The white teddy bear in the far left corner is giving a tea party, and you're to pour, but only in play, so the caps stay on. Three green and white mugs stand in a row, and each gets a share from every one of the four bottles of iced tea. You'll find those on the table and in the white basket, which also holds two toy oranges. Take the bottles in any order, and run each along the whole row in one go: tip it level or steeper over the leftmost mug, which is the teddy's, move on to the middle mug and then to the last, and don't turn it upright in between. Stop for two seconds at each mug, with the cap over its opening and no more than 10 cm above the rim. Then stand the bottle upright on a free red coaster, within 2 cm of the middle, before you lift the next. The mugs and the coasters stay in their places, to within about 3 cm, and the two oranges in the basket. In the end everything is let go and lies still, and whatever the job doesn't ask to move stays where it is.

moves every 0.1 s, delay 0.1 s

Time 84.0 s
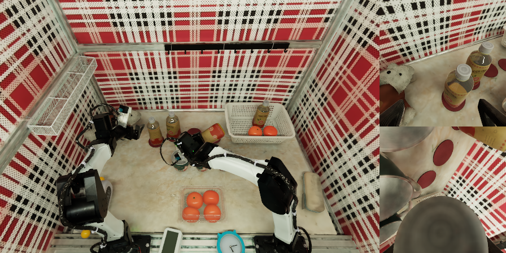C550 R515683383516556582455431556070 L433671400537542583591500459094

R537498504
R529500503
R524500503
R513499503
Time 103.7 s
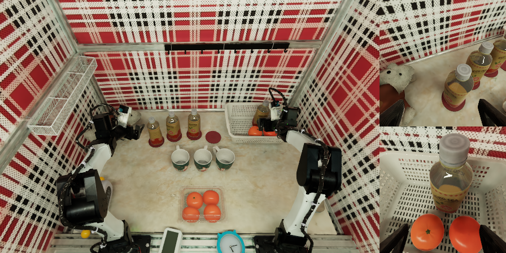C550 R600692422491558581599501510094 L433671400537542583591500459094

R506472514511501499500
R504480510508501499500
R502488505505500500500
R500494502
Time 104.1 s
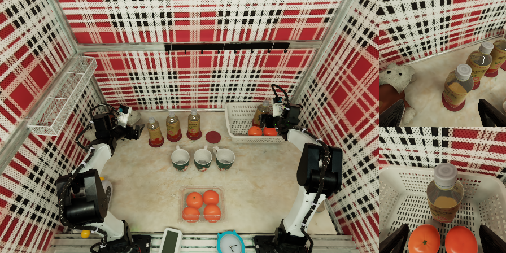C550 R602686425492552585600500509094 L433671400537542583591500459094

R499497501
hold
hold
hold
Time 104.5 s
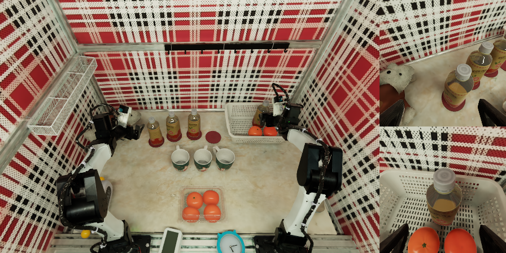C550 R602685426493550586600500509094 L433671400537542583591500459094

R499504506
R498508513
R497515523
R495523528
R494526529
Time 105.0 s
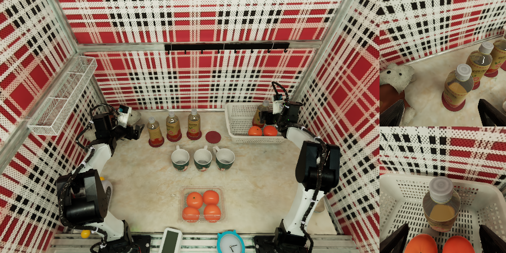C550 R603687432493549587600500509094 L433671400537542583591500459094

R493524528
R491520525
R490517522
R492516517
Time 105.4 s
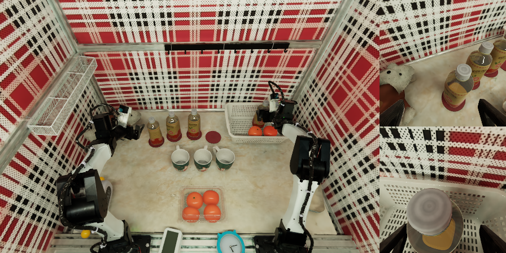C550 R602692441492549587600500509094 L433671400537542583591500459094

R493516514
R494514507
R494513502
R494512499
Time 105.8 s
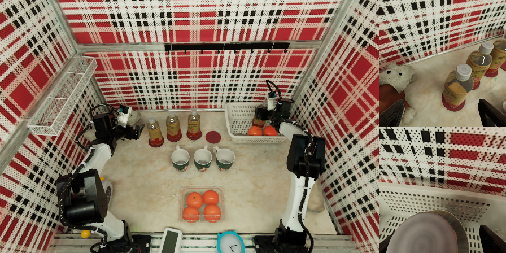C550 R602694444492548587600500509094 L433671400537542583591500459094

R494511499
R494511499
R495510499
R497509499498500500460
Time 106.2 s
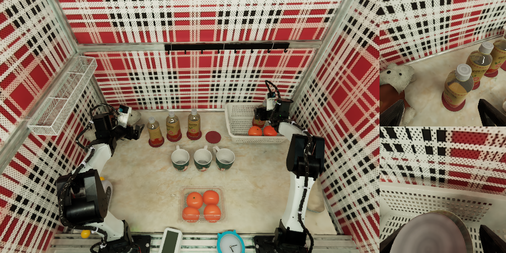C550 R601695445492549587600500509094 L433671400537542583591500459094

R499506499499501500460
R501503499499501500460
R502503499499501500460
R501503499499500500460
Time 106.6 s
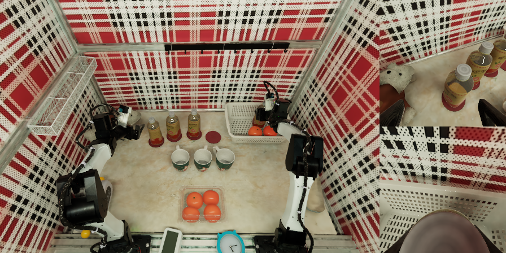C550 R600695445492549587600500509068 L433671400537542583591500459094

R501503499499500500460
R502487500501500500490
R502471501502500500490
R501448503504500499490
R501425505507500499490
